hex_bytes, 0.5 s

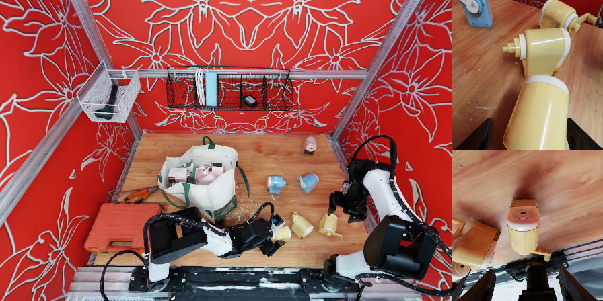R 425 743 321, -7 98 -17, 91 0 -40, 66. L 199 829 286, 79 52 33, 44 -10 -89, 75. Camera 880, 0 76 65, 100 0 0

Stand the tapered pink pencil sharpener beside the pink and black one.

80080080080080080043690381B57A7FC80D7FF2C6
